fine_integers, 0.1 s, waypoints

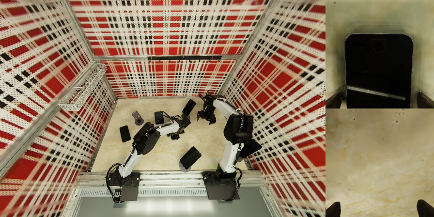R 380 -286 96, -9 3 -100, -38 -93 1, 93. L 336 -40 14, 35 8 -93, 21 -98 0, 93. Camera -53 54 799, 63 0 -77, 0 -100 0
37971,-28609,9574,-30664,6027,1505,9280,33563,-4015,1427,-30334,-3253,-5676,9254

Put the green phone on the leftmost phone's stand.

37933,-28612,9562,-30630,5958,1478,9362,33552,-4076,1328,-30378,-3232,-5732,8936
